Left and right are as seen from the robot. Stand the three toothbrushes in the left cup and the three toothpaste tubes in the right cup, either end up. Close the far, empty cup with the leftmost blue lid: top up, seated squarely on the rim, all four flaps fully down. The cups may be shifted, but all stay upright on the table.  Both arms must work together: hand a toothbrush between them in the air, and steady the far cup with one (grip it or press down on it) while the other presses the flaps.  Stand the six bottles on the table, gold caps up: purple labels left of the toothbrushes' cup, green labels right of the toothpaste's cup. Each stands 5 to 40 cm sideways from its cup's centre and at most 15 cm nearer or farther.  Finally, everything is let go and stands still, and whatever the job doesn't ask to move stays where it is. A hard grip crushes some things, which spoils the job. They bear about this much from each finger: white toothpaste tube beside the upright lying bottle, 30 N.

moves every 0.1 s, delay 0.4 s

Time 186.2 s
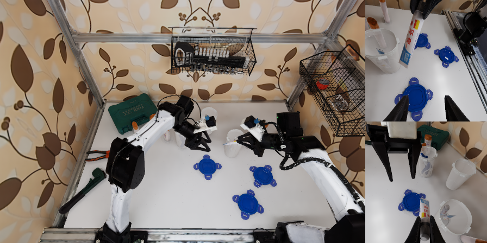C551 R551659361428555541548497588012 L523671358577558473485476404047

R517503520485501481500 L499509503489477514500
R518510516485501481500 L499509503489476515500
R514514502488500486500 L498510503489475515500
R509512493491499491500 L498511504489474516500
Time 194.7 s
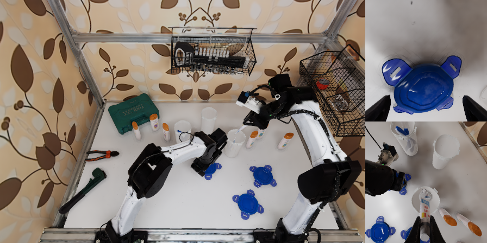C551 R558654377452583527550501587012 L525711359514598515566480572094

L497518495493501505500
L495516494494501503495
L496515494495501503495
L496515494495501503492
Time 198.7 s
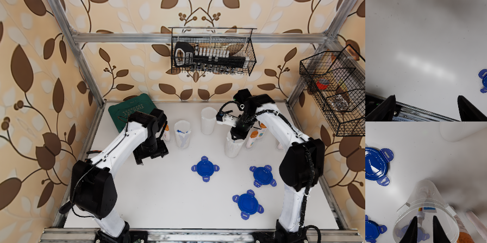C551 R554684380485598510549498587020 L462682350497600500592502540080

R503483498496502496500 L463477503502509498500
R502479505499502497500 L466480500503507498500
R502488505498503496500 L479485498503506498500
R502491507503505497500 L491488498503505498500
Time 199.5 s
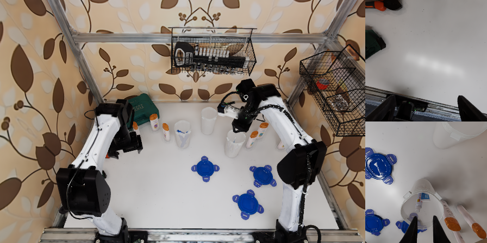C551 R553671382484598514550496587020 L440675351499600497595502530080

R495469513529511505500 L503492502504501499500
R491474516530512506500 L503494501503501499500
R489480517529513506500 L502498502
R486484515528514508505 L501500502
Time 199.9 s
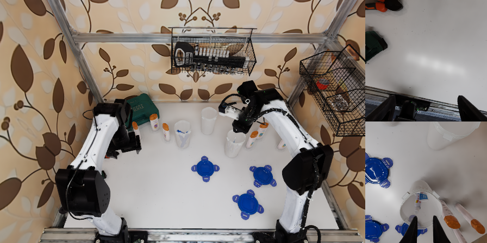C551 R554670381484596524555488583020 L440674351499600498596502528080

R484481515529514509505
R481481514530515511514
R479481512531515512511
R476484510531516514517
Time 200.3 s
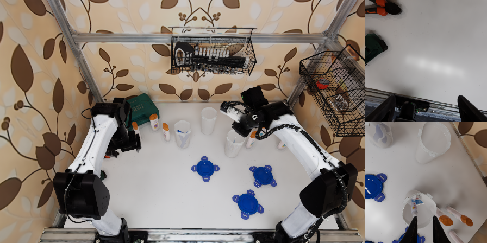C551 R551663380481585549562471573021 L440672351500600501596500527080

R476486508531517516511
R475488507530518519518
R474489505530518521512
R475491505529519522519
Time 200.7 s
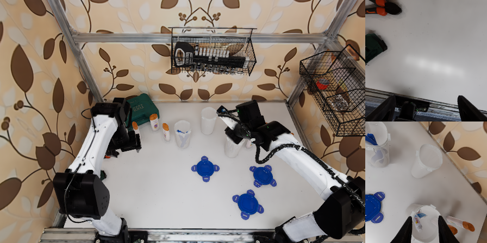C551 R544663378478570569569461561037 L440672351500600501596500527080

R477493504528519524513
R480498507527520526519
R483507509524521526513
R489513513522521527519
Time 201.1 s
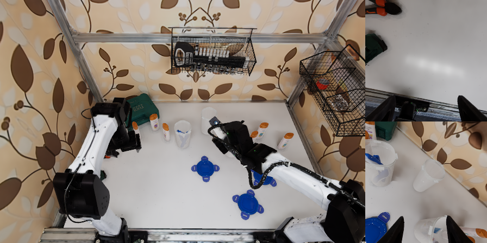C551 R534667374477550583578458546060 L440672351500600501596500526080

R493513515521521528513
R501512522520521529507
R506514526520520529500
R509505520516516524500
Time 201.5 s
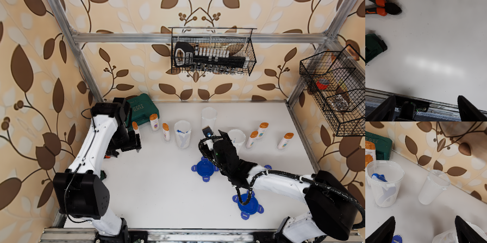C551 R524673373480529594589464530084 L440672351500600501596500526080

R510503523514515521500
R512500528513515520500
R512507531511514518500
R513521530507513513500
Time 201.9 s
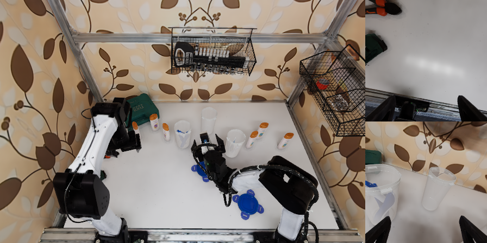C551 R521685378490514599597477513093 L440672351500600501596500526080

R513524525505512510500
R510520523505510509500
R510516518504509508500
R510514515503507507500
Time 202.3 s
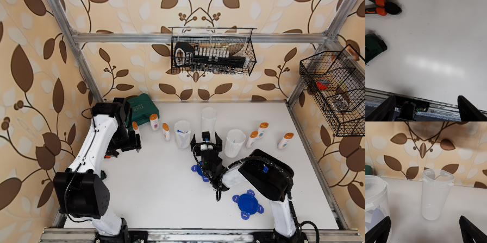C551 R522688386499504600600490502093 L440672351500600500596500526080

R510514513502506505500
R509514511502506504500
R507515510501505503500
R506515508501504503500
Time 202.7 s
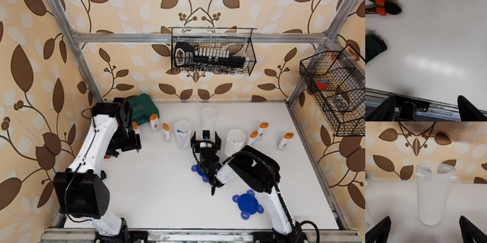C551 R523694393504501600600495496093 L440672351500600500596500526080

R506514508500504503500
R507515508500504503500
R507515508500504502500
R506515505500503502500
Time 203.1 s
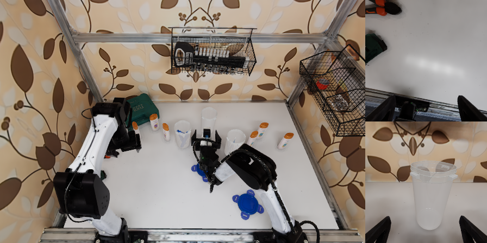C551 R524696397507500600600497493093 L440672351500600500596500526080

R505514503500503502500
R504512501500502502500
R504511501500502502500
R504511501500503502500
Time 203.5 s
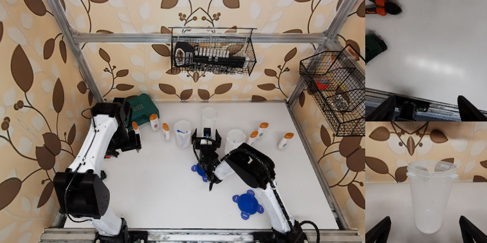C551 R525696399508500600600498492093 L440672351500600500596500526080

R505511501500503502500
R505510501500503502500
R504505500
R504500500
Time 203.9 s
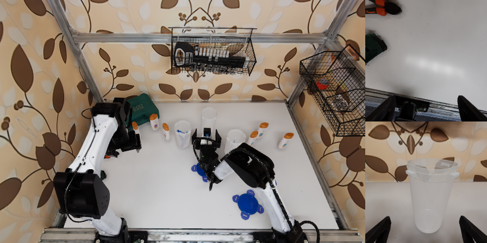C551 R525697399508500600600498492093 L440672351500600500596500526080

R502497500
R501498500
hold
hold
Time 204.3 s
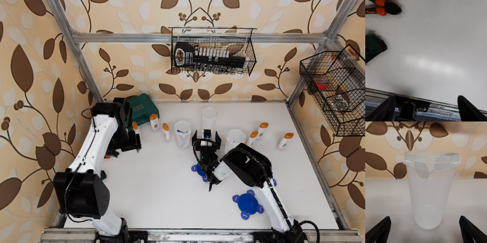C551 R526700399509501600600499491093 L440672351500600500596500526080

hold
hold
R499496489
R498491477
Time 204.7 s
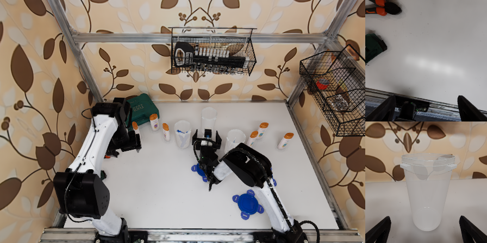C551 R526700399510500599599500490093 L440672351500600500596500526080

R497494465496497497500
R490492456494494496500
R488487463495494497500
R493487469490495495500
R499493471483497492500
R504496469477497489500
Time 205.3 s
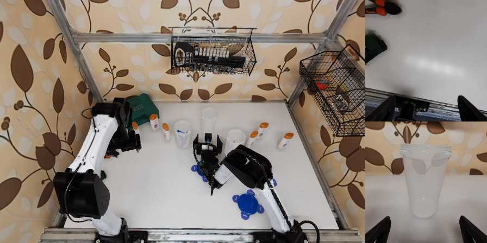C551 R527702393510504599599496491093 L440672351500600500596500526080

R503498467475497488500
R504506464472496485500
R506515462469496483500
R506515462467495483500
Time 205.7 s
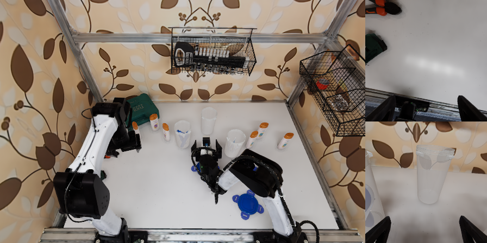C551 R524698383504513599600491497093 L440672351500600500596500526080

R505508463468495485500
R506503462468494486500
R507502461468494486500
R508502460467493487500
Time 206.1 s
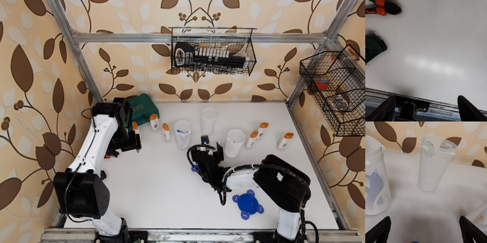C551 R523695375504534594598481503093 L440672351500600500596500526080

R509500460467492488500
R509497461467491489500
R509494463468490490500
R509492466469489491500
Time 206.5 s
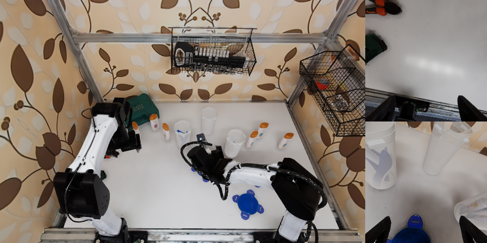C551 R522694368504557582595473513093 L440672351500600500596500526080

R509494468469488491500
R511498471468487491500
R510504472468485491500
R510509473468483491500
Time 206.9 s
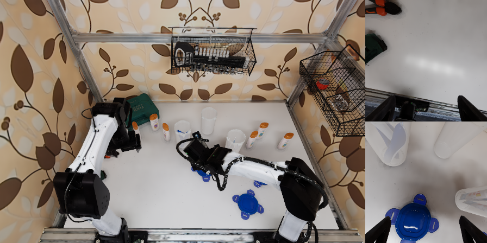C551 R520691362503577564592473528093 L440672351500600500596500526080

R509510473468482492500
R507510476470481494500
R507510477471480495500
R506514481473480496500
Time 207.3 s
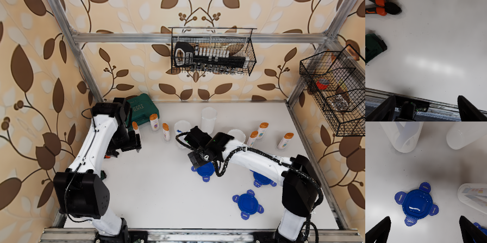C551 R520687359500590544588479543093 L440672351500600500596500526080

R505516485474480497500
R505524487480484497500
R507527487485489497500
R507527485489492497500
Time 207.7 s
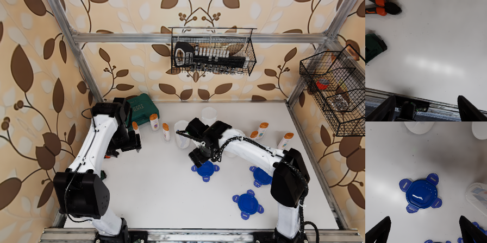C551 R520690358498598522580488558093 L440672351500600500596500526080

R507524486491494498500
R506523487492495498500
R506521487493496498500
R506518487493497498500
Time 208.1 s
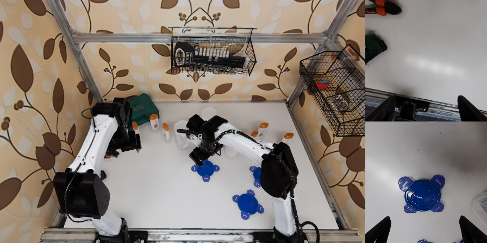C551 R520696360498600508574496567093 L440672351500600500596500526080

R507517488494497498500
R507516488494497497500
R508516487494497497500
R508516487493498497500
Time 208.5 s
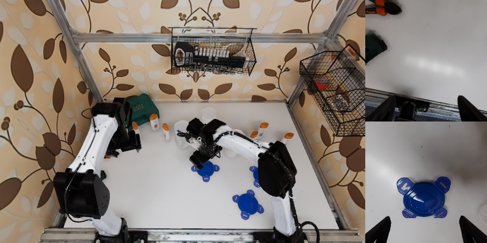C551 R520701359498600506572497569093 L440672351500600500596500526080

R508514487493498497500
R508511487494498497500
R508509487494498497500
R508507486494498497500
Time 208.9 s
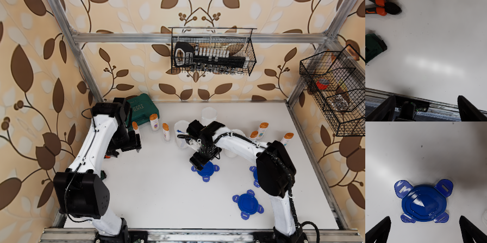C551 R520704359498600505572497570093 L440672351500600500596500526080

R508505487494498497500
R508505486494498497500
R508505487494498497500
R507503489495498498500
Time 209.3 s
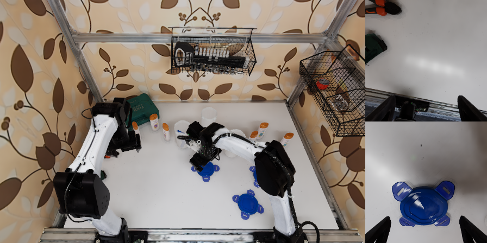C551 R520706359498600505572497570093 L440672351500600500596500526080

R504501493497498499500
R502500497
hold
hold
